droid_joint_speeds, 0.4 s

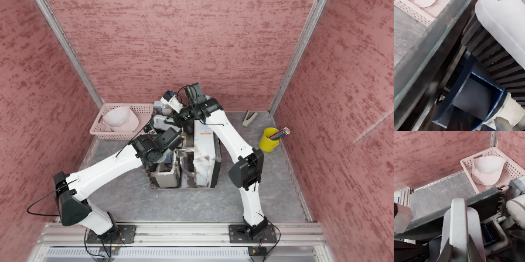R joints 31 119 131 -54 -41 -16, 392 64 310, 14 84 -52, 93 -29 -23, 15. L joints -51 91 89 -63 -35 -78, 303 83 229, 65 10 -75, 46 -84 28, 0. Camera -121 -68 885, 62 0 -79, 0 -100 0

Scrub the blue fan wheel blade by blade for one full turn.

[0.00, -0.03, -0.06, 0.01, 0.00, 0.00, 1.00, 0.00, 0.00, 0.00, 0.00, 0.00, 0.00, 1.00]
